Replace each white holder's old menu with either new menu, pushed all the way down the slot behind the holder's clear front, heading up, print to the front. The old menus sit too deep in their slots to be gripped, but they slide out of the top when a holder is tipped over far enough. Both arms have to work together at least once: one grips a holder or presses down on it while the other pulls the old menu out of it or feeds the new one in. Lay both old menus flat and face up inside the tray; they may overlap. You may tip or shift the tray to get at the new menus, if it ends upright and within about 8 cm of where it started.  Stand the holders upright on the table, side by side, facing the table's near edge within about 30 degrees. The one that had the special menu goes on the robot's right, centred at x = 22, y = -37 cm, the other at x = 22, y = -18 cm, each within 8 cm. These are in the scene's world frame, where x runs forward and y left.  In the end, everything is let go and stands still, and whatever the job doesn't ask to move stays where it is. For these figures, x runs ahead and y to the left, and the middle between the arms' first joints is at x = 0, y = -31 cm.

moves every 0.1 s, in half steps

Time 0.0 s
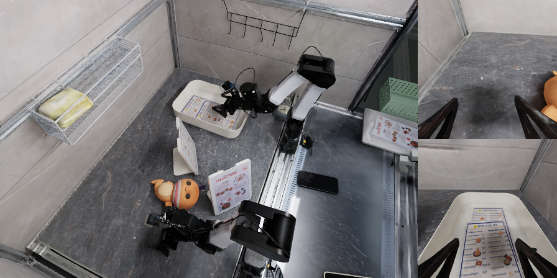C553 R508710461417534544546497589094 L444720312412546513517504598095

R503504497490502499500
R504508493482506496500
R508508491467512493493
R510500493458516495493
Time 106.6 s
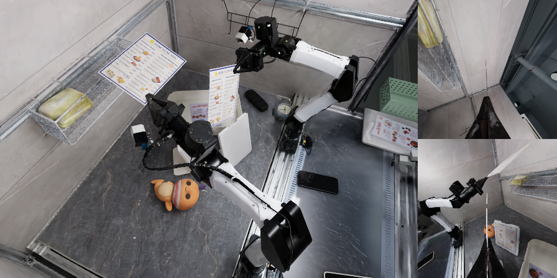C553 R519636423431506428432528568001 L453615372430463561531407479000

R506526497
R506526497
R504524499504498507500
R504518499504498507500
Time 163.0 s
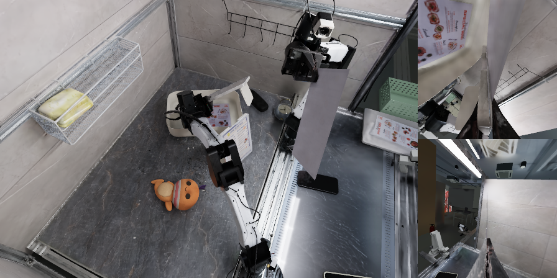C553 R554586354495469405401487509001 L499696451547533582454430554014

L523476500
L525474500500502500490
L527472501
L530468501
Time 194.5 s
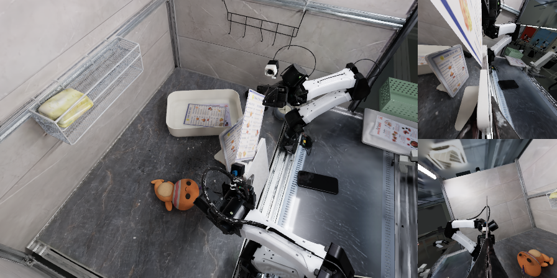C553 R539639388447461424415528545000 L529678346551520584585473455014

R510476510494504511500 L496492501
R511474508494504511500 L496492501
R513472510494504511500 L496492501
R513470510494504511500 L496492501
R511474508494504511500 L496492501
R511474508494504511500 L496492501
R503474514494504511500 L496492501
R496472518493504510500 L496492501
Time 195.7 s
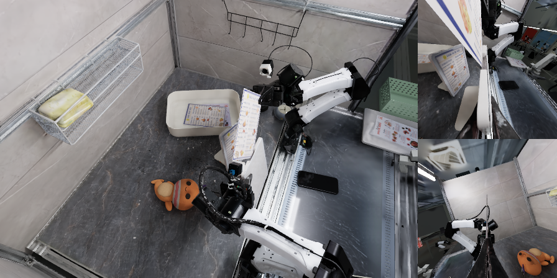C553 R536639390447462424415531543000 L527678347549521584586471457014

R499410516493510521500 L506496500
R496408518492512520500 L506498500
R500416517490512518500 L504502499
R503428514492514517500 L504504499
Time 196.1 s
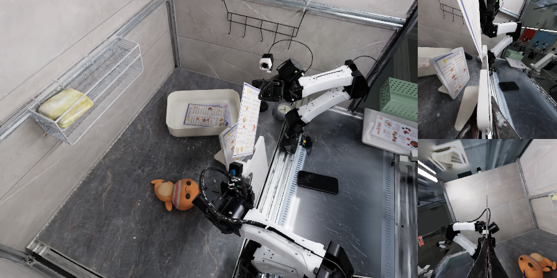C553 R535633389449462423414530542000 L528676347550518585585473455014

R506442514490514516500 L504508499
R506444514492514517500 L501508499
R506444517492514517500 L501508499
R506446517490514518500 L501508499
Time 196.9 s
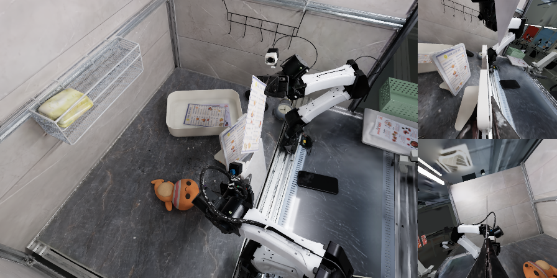C553 R539626388454457422411526538001 L527679347549522584586473458014

R480490520496518507500 L507492499506502497490
R473502519496518501500 L507490499507502496490
R476504516497516500500 L508490497507504496490
R479506513499512499500 L507490499507504496490
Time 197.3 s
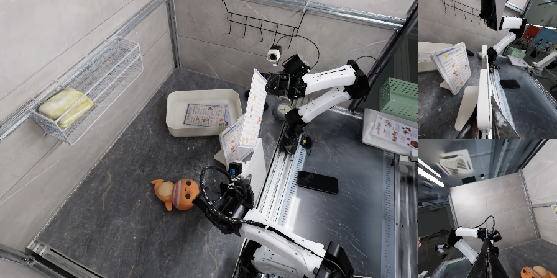C553 R538625390451454426413524542001 L527679347548523585586472458014

R484508507500508497500 L507490499507504496490
R490508504 L507490499507502496490
R494508500 L504494499
R499508499 L503496500
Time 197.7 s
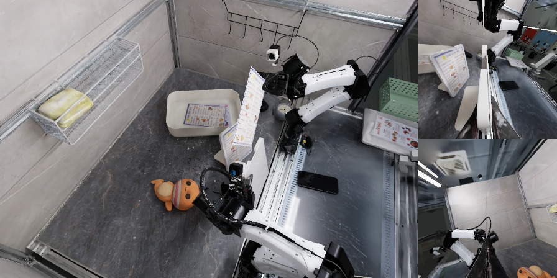C553 R537625391449454427414524545001 L528678347550520585585472456014

R499506499 L500496500
R500506497
R501504499
hold
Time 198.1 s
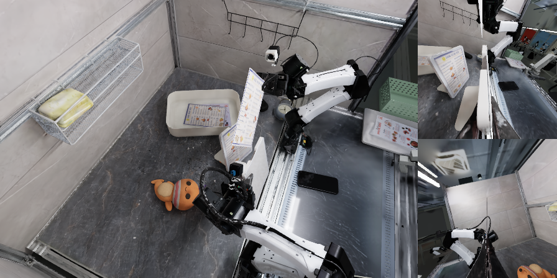C553 R536625391448455427414525545001 L528677347550519585585472456014

hold
hold
hold
R504508499
R506514497503498500500
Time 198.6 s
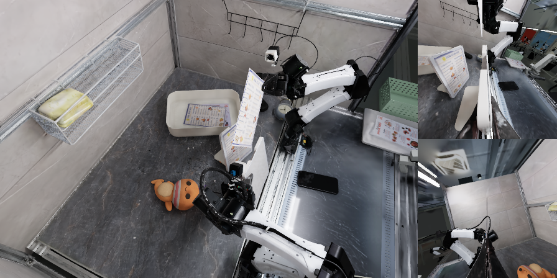C553 R536626391448455427415526545001 L528677347550519585585472456014

R508522497506496497500
R511526497507496499500
R516526496507496499500
R513528493507496499500
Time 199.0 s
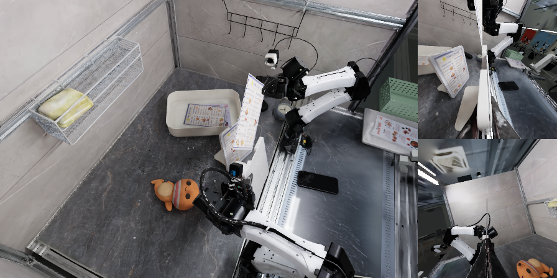C553 R537630391448457426415526545001 L528677347550519585585472456014

R510526493506496500500
R510526493506496500500
R507524493
R510516493
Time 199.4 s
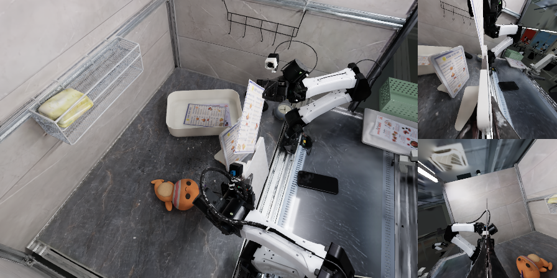C553 R538634391447459425415527545001 L528677347550519585585472456014

R510506493503498506500
R508502494503498506500
R508502494
R510500493
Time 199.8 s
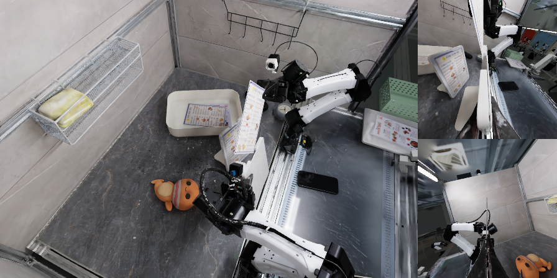C553 R539634391448459425415526546001 L528677347550519585585472456014

R514500489
R515498487503496500500
R511504491
R507510496504498496500
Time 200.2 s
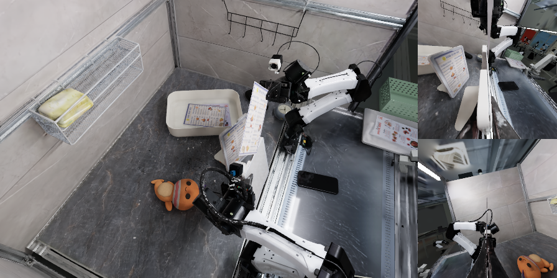C553 R541634389449459424414525545001 L528677347550519585585472456014

R506510497506498497500
R506512497506498497500
R504510496504498499500
R504508496
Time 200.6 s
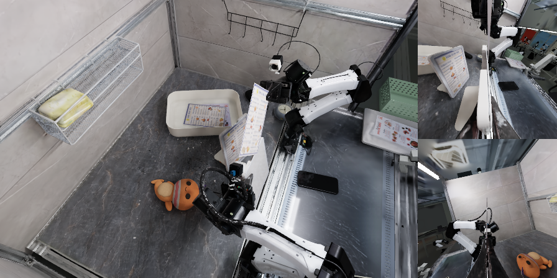C553 R541635389448461424415526545001 L528677347550519585585472456014

R504506496
R504506496
R504504496
R504504496
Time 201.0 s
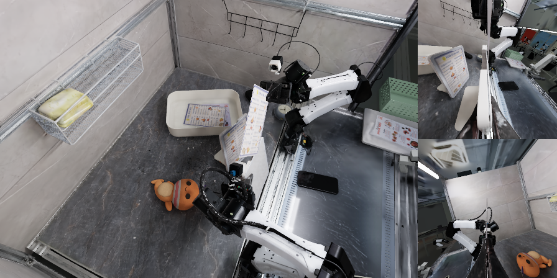C553 R541635389448461424415525545000 L528677347550519585585472456014

R503502497
hold
hold
hold
R503498506504498499500
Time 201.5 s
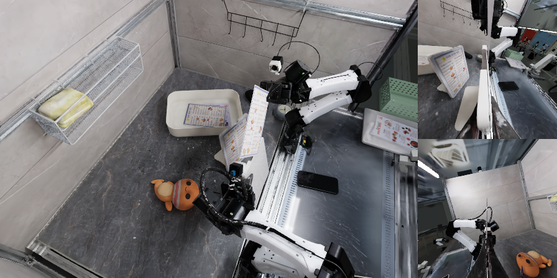C553 R542636389449462423414525545001 L528677347550519585585472456014

R507496513507496496500
R507492516513494493500
R509482517516494493500
R504472510518492493500
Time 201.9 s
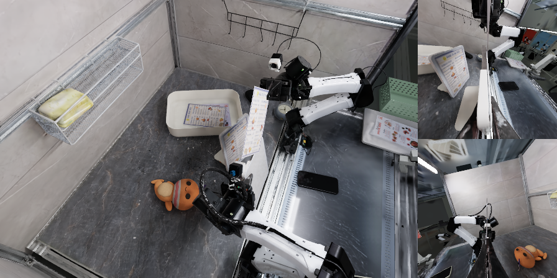C553 R542636392449469420414525545001 L528677347549519585586472457014

R501470504521492490500
R493476493523490486500
R487484485524490484500
R482492479524490482500
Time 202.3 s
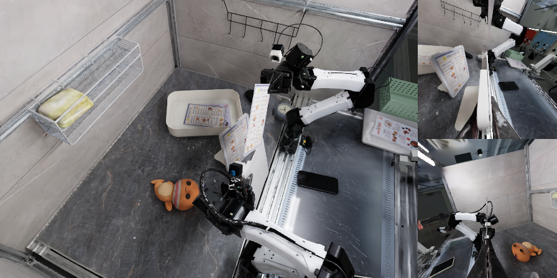C553 R542630392451480415413522545000 L528677347549519585586472457014

R480494477525492480500
R480498475525492480500
R483500475524494482500
R483504475524494482500
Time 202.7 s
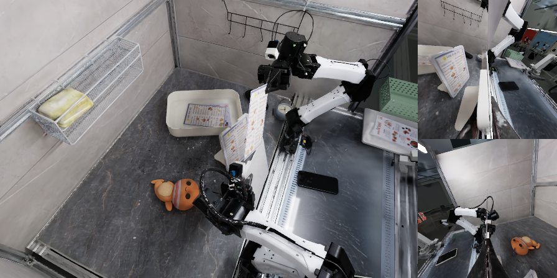C553 R539627388454493412413523544001 L528677347549519585586472457014

R483504475524494482500
R481504473524496482500
R484508473524496482500
R484508473525496483500
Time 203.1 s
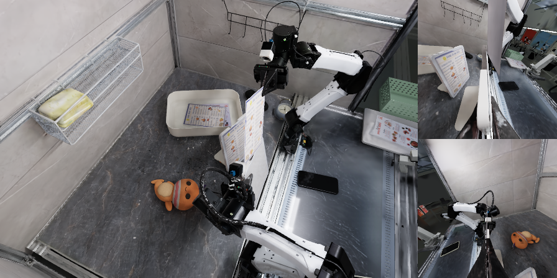C553 R535626383457507410413524543001 L528678347549519585586472457014

R484508476524498484500
R486508477523498486500
R486512480523498486500
R489504483521500490500
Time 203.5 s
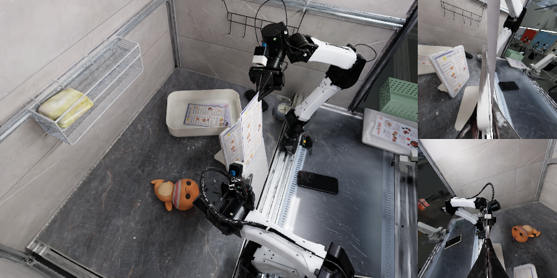C553 R532627379461520410414527543001 L528678347549519585586472457014

R489502483520498491500
R490506482520500491500
R489508483520500491500
R489510483518500493500
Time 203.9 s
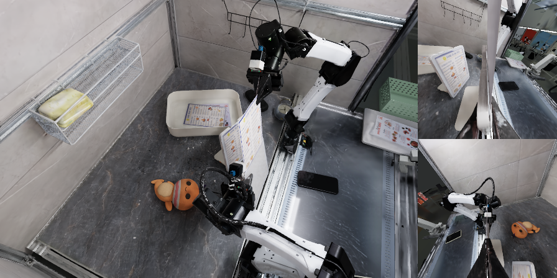C553 R531627376464529411414526544001 L528678347549519585586472457014

R490510484517498491500
R491514486516500493500
R493516487514500494500
R496512493510500499500
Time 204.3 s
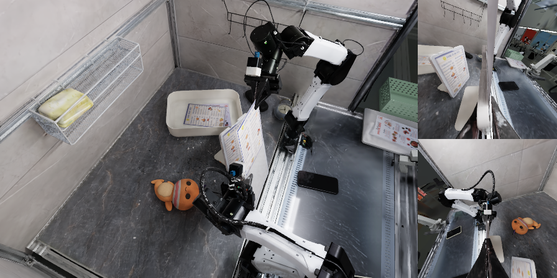C553 R530629373467536413414527544001 L528678347549519585586472457014

R497510494507500499500
R496510493
R496510493
R496514493504502499500
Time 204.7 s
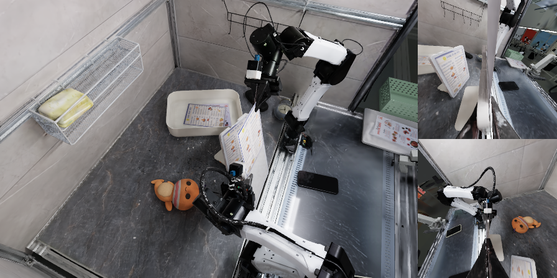C553 R530631373468539414414527544001 L528678347549519585586472456014

R493516493506502497500
R494510494
R493506496
R493506499
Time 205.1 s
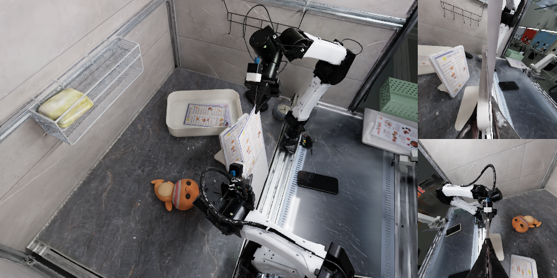C553 R531632372468540414414526544000 L528678347549519585586472456014

R493506499
R493506499
R493506499
R493506499
R493504499
R494504500
hold
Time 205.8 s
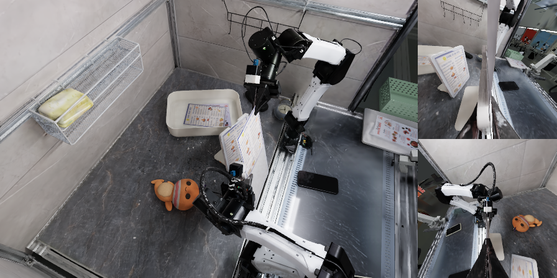C553 R530633371469541414414527544000 L528678347549519585586472456014

hold
R497498503
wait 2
R501508499
R504518499
R506534497
R508538497
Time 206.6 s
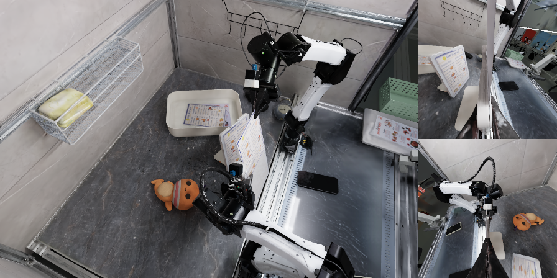C553 R530636371469542415415528544000 L528678347549519585585472457014

R513546496
R513550496499500507500
R514554494499502507500
R511552494499502507500
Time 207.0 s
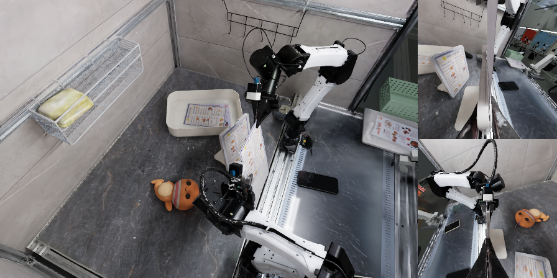C553 R534648370470543415415528544000 L528677347549519585585471457014

R507530496497502508500
R503524497496502507500
R503522497496502507500
R504526496496502507500
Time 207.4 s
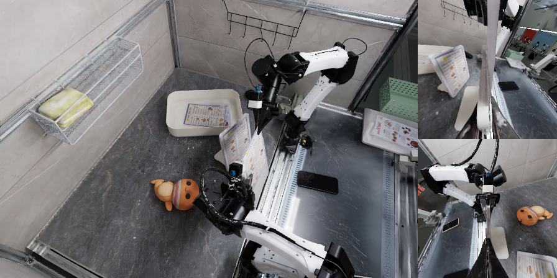C553 R536655369470543415415528544000 L528678347549519585585471457014

R500514497497502508500
R500508497497502508500
R499506499497502508500
R500508500496502507500
